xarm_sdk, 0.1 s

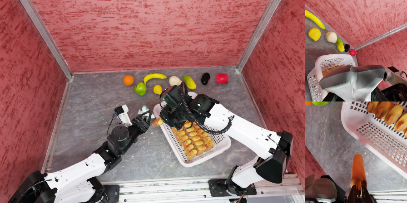R 253 -13 216, 31 38 -87, -54 -68 -50, 5. L 276 62 223, 82 -57 -9, -21 -44 87, 41. Camera -107 44 890, 56 -1 -83, -5 -100 -2
right.set_servo_cartesian([252.7, -13.1, 215.8, -150.3, -0.3, -38.6])
right.set_gripper_position(48)
left.set_servo_cartesian([276.0, 62.5, 223.0, 95.8, -28.4, 52.4])
left.set_gripper_position(382)

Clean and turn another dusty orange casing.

right.set_servo_cartesian([248.7, -0.4, 230.9, -147.7, 0.2, -37.5])
right.set_gripper_position(0)
left.set_servo_cartesian([276.0, 62.5, 222.9, 95.9, -28.5, 52.4])
left.set_gripper_position(281)
